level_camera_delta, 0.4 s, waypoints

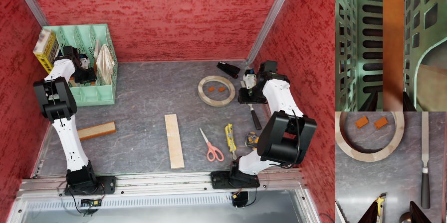R 364 695 505, -1 93 37, 100 0 3, 40. L -400 772 688, 14 90 42, 98 -19 9, 31. Camera 848, 1 85 53, 100 -1 0

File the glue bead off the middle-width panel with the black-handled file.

R500500500500500500501 L493476503501500501499
